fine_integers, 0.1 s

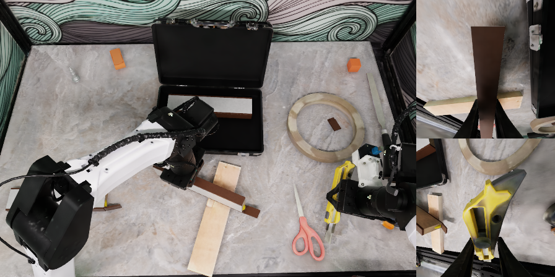R 215 -286 111, 31 24 -92, -13 -95 -29, 36. L 278 52 65, -4 -10 -99, 90 -44 1, 22. Camera -1 7 840, 45 0 -89, 0 -100 0
21487,-28610,11054,-28223,2528,-4316,3564,27763,5241,6476,26086,16236,-1369,2197

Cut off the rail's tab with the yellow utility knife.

23747,-26455,13164,-25776,2597,-7145,0,27863,5429,6178,26171,16314,-1266,0
